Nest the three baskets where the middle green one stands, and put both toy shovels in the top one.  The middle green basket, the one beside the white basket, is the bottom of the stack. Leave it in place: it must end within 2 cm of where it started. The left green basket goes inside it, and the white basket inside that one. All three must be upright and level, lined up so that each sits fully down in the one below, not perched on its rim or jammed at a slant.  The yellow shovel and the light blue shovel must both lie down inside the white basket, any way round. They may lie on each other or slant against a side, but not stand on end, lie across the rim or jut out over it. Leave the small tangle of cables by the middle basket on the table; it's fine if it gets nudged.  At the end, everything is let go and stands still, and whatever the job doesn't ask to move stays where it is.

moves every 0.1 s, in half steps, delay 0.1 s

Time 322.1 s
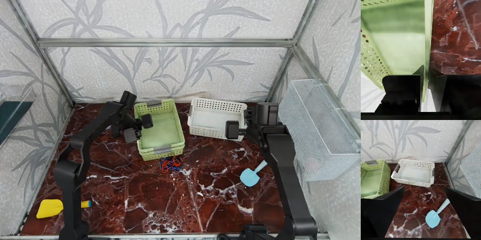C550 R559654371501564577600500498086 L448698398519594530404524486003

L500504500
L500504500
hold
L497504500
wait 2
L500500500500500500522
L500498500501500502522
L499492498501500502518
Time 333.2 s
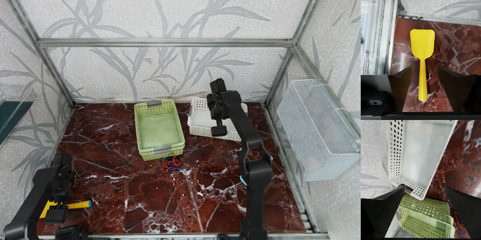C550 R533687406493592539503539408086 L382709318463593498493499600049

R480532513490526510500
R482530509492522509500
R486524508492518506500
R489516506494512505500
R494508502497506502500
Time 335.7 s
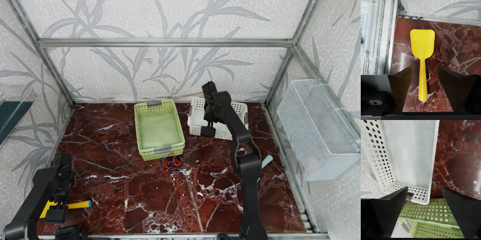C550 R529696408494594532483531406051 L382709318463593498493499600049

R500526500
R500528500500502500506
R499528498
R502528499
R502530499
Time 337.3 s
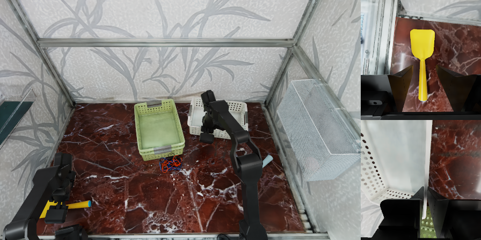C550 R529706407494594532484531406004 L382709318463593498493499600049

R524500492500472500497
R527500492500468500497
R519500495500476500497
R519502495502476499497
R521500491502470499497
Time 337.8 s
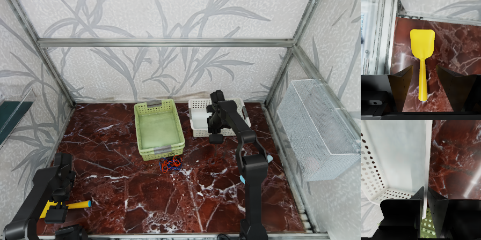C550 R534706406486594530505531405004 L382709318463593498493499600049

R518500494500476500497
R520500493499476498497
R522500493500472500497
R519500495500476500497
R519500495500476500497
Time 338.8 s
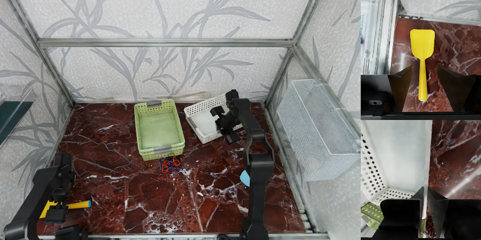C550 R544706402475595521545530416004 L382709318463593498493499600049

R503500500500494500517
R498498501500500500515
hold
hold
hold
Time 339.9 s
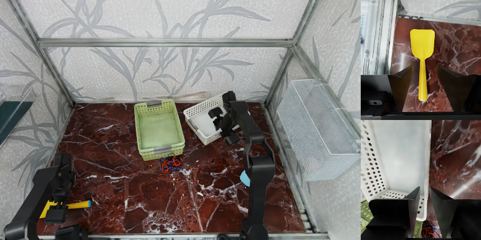C550 R543706401491595530547530417020 L382709318463593498493499600049

R487500493519512468500
R487500493519514468500
R488500494520514467500
R492500493517512472500
R492500493513508477500
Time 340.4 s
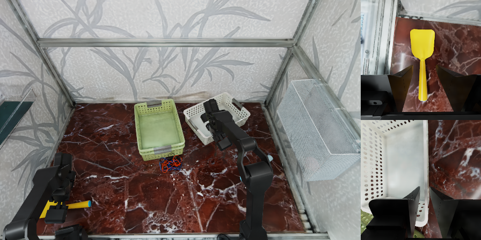C550 R540706400520588544547531417020 L382709318463593498493499600049

R498500497506504488500
hold
R500500500500502500480
R500500500500500500480
R497502500500500500494
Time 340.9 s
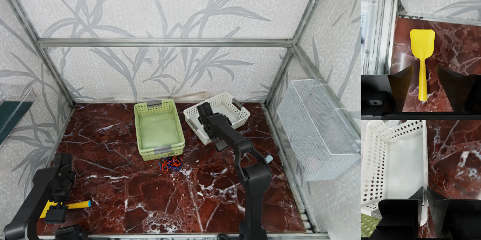C550 R540706399526585546547530417004 L382709318463593498493499600049

hold
hold
hold
R500492497
R500484497
R504462489500498500496
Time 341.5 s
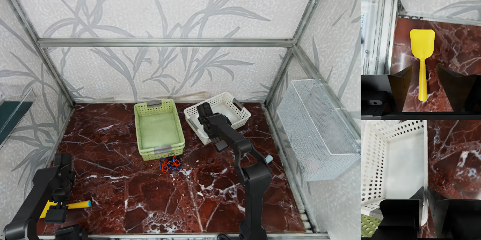C550 R539705398525586545547530417004 L382709318463593498493499600049

R507444482500496500496
R516426468498490501496
R524418456496484501496
R530416447496482501496
R529414445496480501496
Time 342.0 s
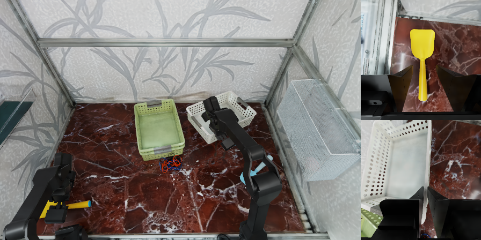C550 R544688390520587544555527421004 L382709318463593498493499600049

R530412444497480502496
R530412444498480501496
R530414447500482500496
R528418448500482500496
R521438461498486501496
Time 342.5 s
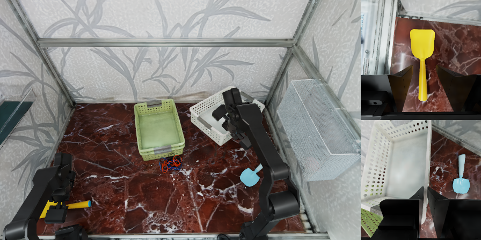C550 R551667376512589545567526430004 L382709318463593498493499600049

R515458473501492502496
R506480488
R503492498
R501496502
hold
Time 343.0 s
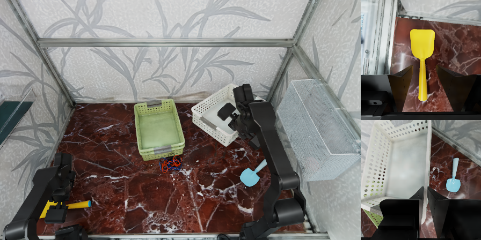C550 R552662372509589545569527433004 L382709318463593498493499600049

R498496501
hold
R489500509500494500496
R461504528500476500496
R420510551500452500496
R380514567504432502496
R354522569506420501496
R339528563510416500496
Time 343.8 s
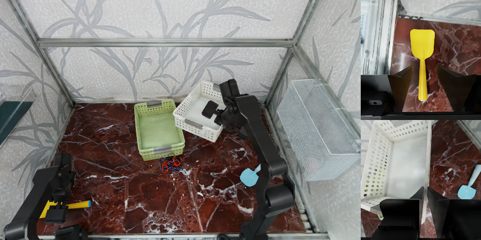C550 R530666384489588546591528468004 L382709318463593498493499600049

R336528549513418500496
R350528534512426503496
R380522521511440501496
R426514511508464501496
R470504503504486502496
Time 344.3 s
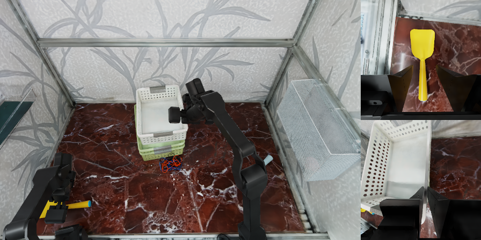C550 R497673391463585538592529525004 L382709318463593498493499600049

R494498502
hold
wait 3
R500504500
R501510502
R500516500
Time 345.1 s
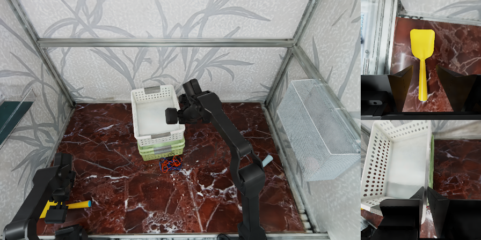C550 R497674392462584539592530525004 L382709318463593498493499600049

R500518500499500498496
R499520498
R500520500
R501520502
R500518500
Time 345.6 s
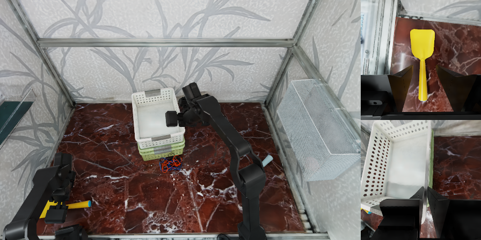C550 R497679392463584538592530525004 L382709318463593498493499600049

R500520500
R500520500
R499522498
R500518500
R500512500
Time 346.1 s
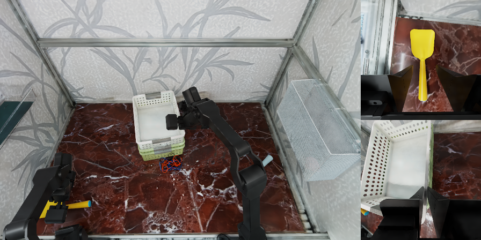C550 R497684392463584538592530525004 L382709318463593498493499600049

R500510500
R497510500
R500512500
R500506500
R499510498
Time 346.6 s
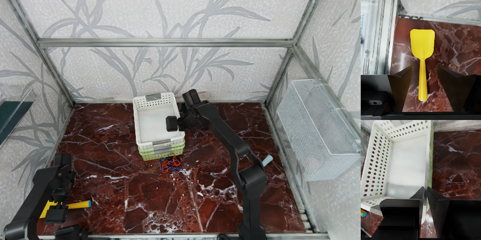C550 R497686392463584538592530525004 L382709318463593498493499600049

R500508500
R502510499
R499510498
R500504500
R500506500
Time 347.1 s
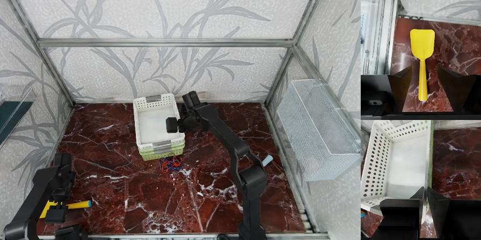C550 R497688392462584538592530525004 L382709318463593498493499600049

R500508500
R500510500
R502510499
R500506500
R500506500
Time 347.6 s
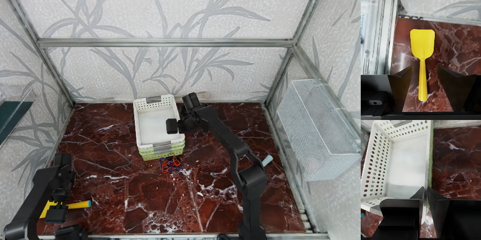C550 R497690392462584538592530525004 L382709318463593498493499600049

R500508500
R500512500
R500506500
R499504498
hold
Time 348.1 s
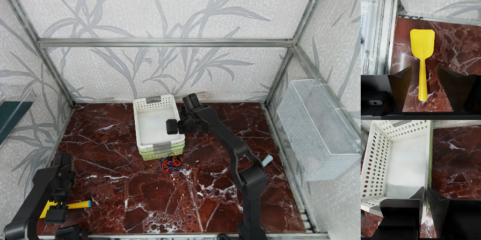C550 R497691392462584539592530525004 L382709318463593498493499600049

R500504497
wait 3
R500498500500500500520
R502498499500500500520
R500490497500500500525
R502486496500500500506
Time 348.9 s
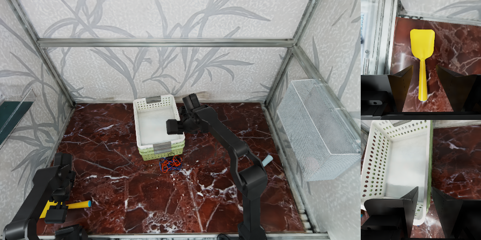C550 R497690392462584539592530525028 L382709318463593498493499600049

R504478495500500500505
R505474496
R507460492502500499508
R511452489502502499508
R512460486500504497514
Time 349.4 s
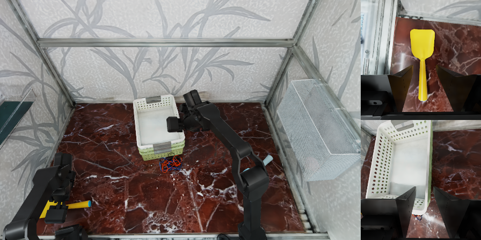C550 R498682390462584539592530525042 L382709318463593498493499600049

R510472487499504498508
R508488494499502498505
R502494499
hold
hold
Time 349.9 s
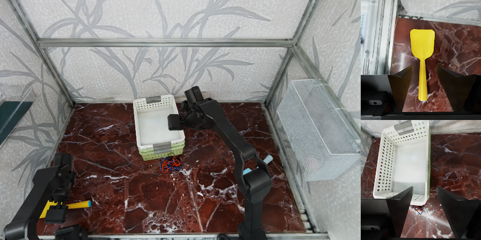C550 R499679388464585539593528524050 L382709318463593498493499600049

R511502501500504500500
R539510508500514497500
R578524513500526493500
R614536514497538490500
R643548506496550488500
R665552495497558487500
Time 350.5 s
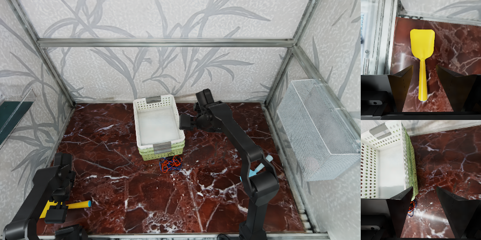C550 R521686390480587545597523499050 L382709318463593498493499600049

R677556478498562484500
R681560457498564484500
R677562438498564484500
R666560424496562485500
R646554414496558485500
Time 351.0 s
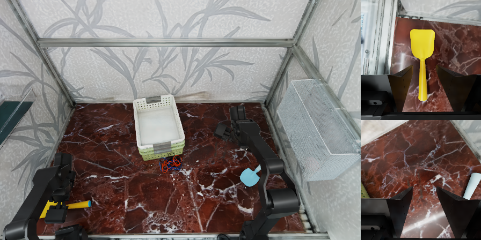C550 R565700379518588543585509448050 L382709318463593498493499600049

R622546412497552487500
R595540420499544488500
R567528436500534490500
R538516461501520494500
R513506485500508497500
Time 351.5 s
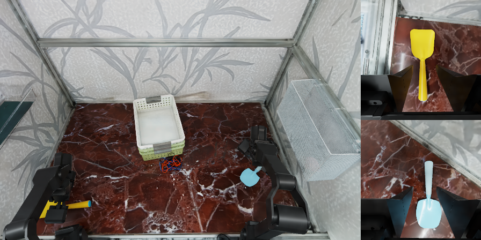C550 R587709362539586532563501422050 L382709318463593498493499600049

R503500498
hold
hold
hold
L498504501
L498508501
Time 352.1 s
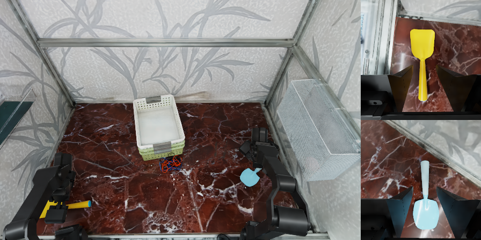C550 R587709361539586532562501422050 L382709318463593499493499600049

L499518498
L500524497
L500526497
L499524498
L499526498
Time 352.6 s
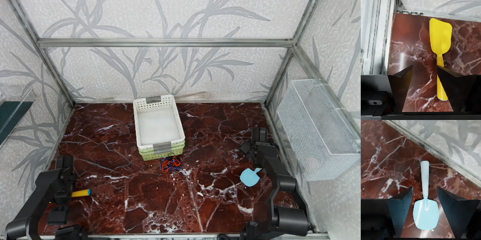C550 R587709361540586532562501422050 L382714318462593499493498600049

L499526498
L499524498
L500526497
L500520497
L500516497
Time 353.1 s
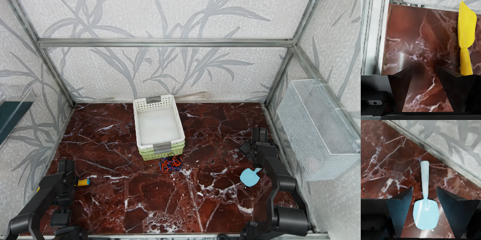C550 R587709361540586532562501422050 L381720317462593499493498600049

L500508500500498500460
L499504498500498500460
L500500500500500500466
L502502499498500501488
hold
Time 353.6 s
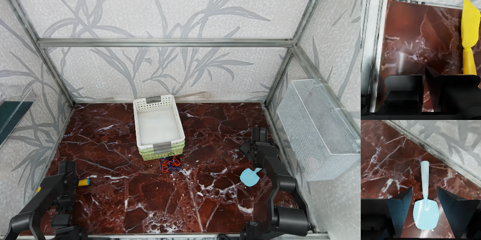C550 R587709362540586532562501422050 L381721317462593499493498600000

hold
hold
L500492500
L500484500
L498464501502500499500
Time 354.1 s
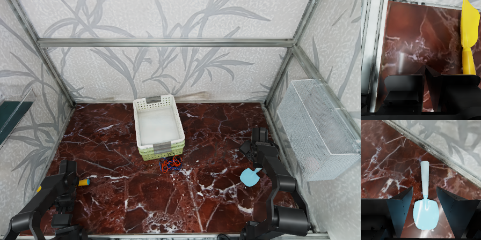C550 R587709362540586532562501422050 L381719317462592498492499600000

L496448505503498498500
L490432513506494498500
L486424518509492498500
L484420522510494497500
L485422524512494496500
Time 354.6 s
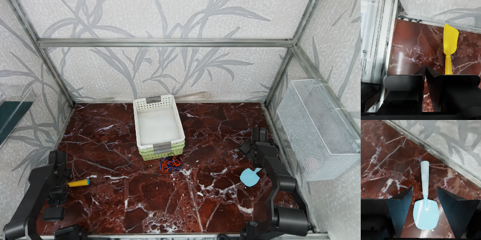C550 R587709362540586532562501422050 L379703321464593501488494599000

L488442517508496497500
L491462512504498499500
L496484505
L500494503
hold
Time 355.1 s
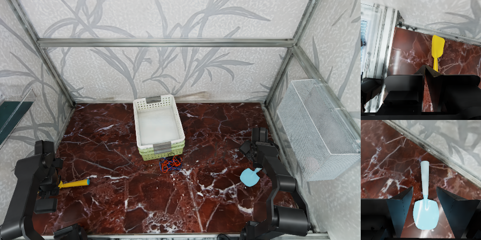C550 R587709362540586532562501422050 L377694324465594504486490598000

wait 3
L497508510500500500540
L495516519498502501540
L494520522496502501540
L494518522496500501519
L496514518
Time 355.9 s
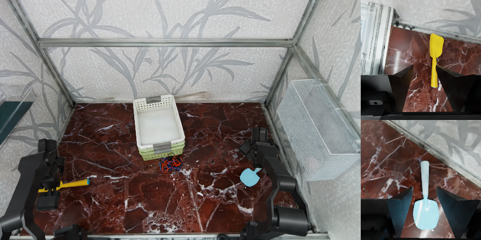C550 R587709362540586532562501422050 L376698327465594503487492599049

L496514518498500501500
L495514519497502502500
L495516519
L495514519
L495514516498500501500
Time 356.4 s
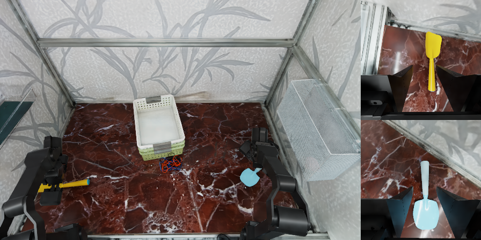C550 R587709362540586532562501422050 L375702332464593501488494599049

L495512514496500501500
L495510514
L495508514
L499506508
L498506507498502501500
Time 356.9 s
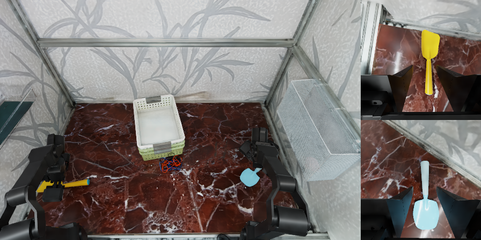C550 R587709362540586532562501422050 L374704335464593499488496599049

L499506508
L497506510
L497504510
L498506507498500501500
L498506507
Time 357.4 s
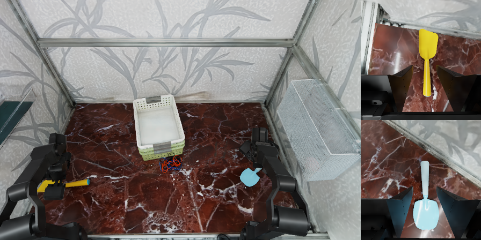C550 R587709362540586532562501422050 L374706337464593498489497599049

L498506507
L498504507
L498506507498500501500
L498504507
L498504507
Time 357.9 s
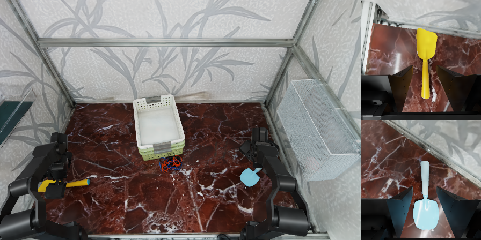C550 R587709362540586532562501422050 L373707338463593497489498599049

L499504508
L499506508498502501500
L499506506
L500502503
hold
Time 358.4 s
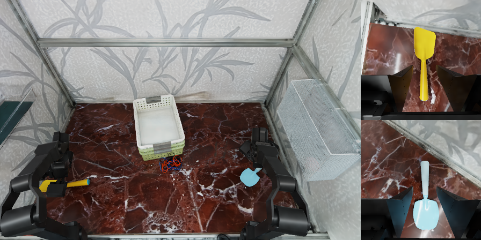C550 R587709362540586532562501422050 L373709340463593497489499599049

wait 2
L498504501
L498510501
L500518500
L500524500
L501526502
L501524502500502500500
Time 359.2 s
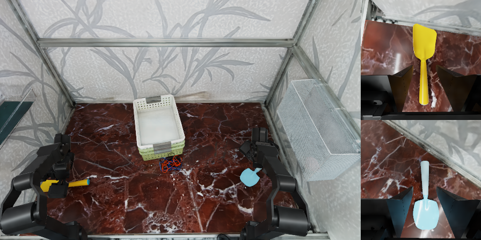C550 R587709362540586532562501422050 L373713340462593497489499599049

L500524500
L500526500
L500526503500502500500
L501526502
L500520500
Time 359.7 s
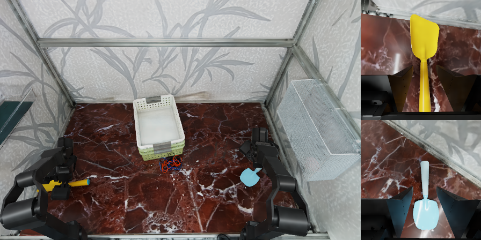C550 R587709362540586532562501422050 L373719340462593498491499600049

L501514502
L500508500500502500460
L500502500500502500460
L500500500500500500466
L502500499500500500486
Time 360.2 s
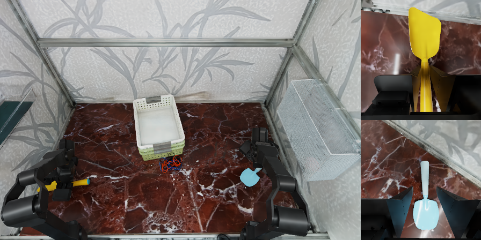C550 R587709361540586532562501422050 L373721340462593498492499600014

L502500499500500500487
L500500500500500500487
L500500500500500500487
L500490500
L500480500
L500452500502500499490
L502428499503500498490
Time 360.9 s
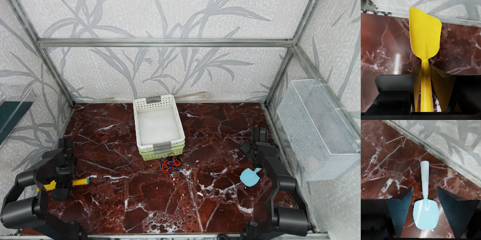C550 R587709361540586532562501422050 L373717341462593499492498600014

L502404499510500497490
L502394496512502496490
L500392497515504496490
L502396496514504495490
L502424496510502497490
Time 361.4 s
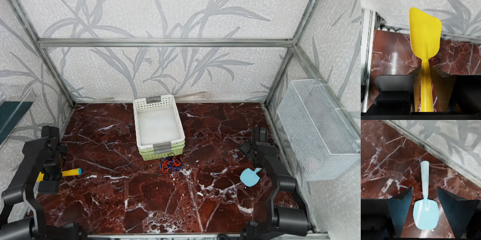C550 R587709362540586532562501422050 L373691340466594508493489599014

L502450499506502498490
L502478499
L500492500
hold
hold
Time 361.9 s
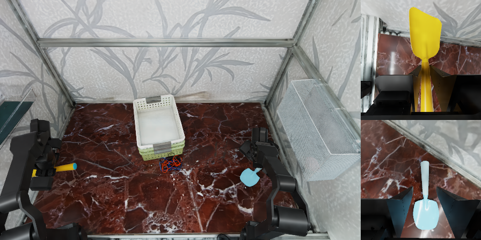C550 R587709362540586532562501422050 L373685340467594511494487599014

L504496512501504502490
L516490543504514499490
L537482588510530497490
L564476630515546496490
L597470657519558495490
L634470672521566494490
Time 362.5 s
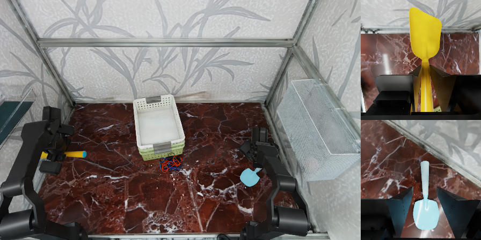C550 R587709362540586532562501422050 L386681364475593528522477595014

L672472673524572495490
L705476660525578493490
L734482638526580491490
L748486607524576492490
L749490572524572492490
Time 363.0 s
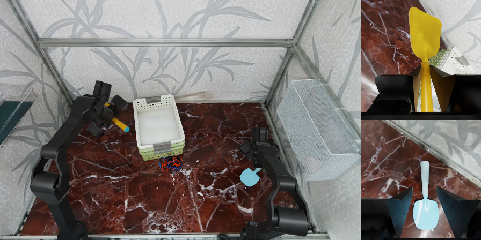C550 R587709361540586532562501422050 L438677402510585552571457555014

L732496539521564491490
L698500515517554492490
L651500500514540495490
L589502498509524498490
L533500500504510499490
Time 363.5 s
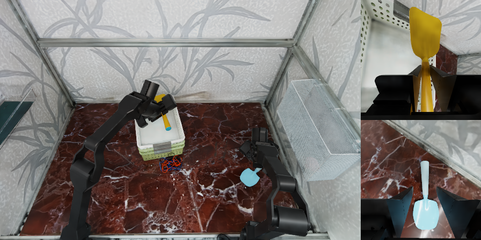C550 R587709361540586532562501422050 L483678406538576553584448516014

L506500501
hold
hold
hold
L500512500497500502490
L500524500496500505490
